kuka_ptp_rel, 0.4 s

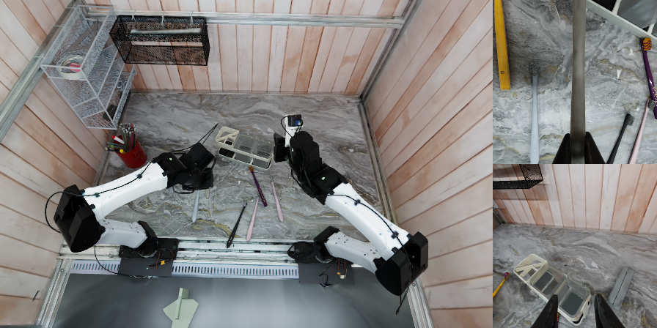R joints 37 56 47 -12 19 13, 304 -142 272, 89 28 -34, 26 -96 -11, 35. L joints -46 74 54 -49 -5 -50, 208 110 116, 31 -20 -93, 3 -97 22, 13. Camera -198 -47 961, 50 2 -87, 3 -100 0

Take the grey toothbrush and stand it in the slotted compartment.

R: PTP_REL {A1 4.18, A2 5.06, A3 8.54, A4 -5.29, A5 -3.24, A6 1.08}
R: GRIP(34.3)
L: PTP_REL {A1 -1.77, A2 -5.89, A3 -0.89, A4 1.98, A5 -1.63, A6 3.12}
L: GRIP(0.0)
